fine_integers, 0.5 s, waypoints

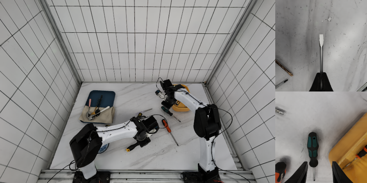R 446 -166 84, 27 -7 -96, 69 -69 24, 43. L 195 22 64, 10 -12 -99, -86 -51 -3, 4. Camera -115 53 891, 65 0 -76, 0 -100 0
44592,-16607,8428,27155,11518,3267,4339,19477,2201,6399,26752,-15241,2320,443

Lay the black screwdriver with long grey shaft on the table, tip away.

44724,-16554,9614,26950,11608,3905,4426,18622,2366,7278,26896,-14748,2893,0
